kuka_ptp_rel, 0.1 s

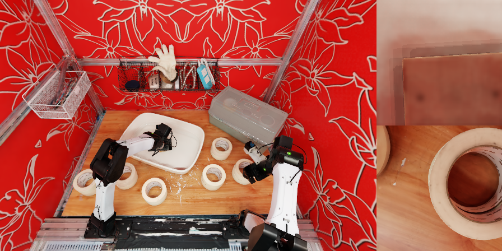R joints -24 62 65 -80 -16 -49, 195 -337 189, 32 16 -94, 46 -89 0, 87. L joints -29 120 80 -28 -18 -31, 434 117 19, 47 9 -88, 11 -99 -4, 87. Camera -133 -54 880, 65 0 -76, 0 -100 0

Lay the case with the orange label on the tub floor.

R: GRIP(87.4)
L: PTP_REL {A1 0.26, A2 -4.54, A3 -1.79, A4 -2.50, A5 1.28, A6 2.40}
L: GRIP(86.9)
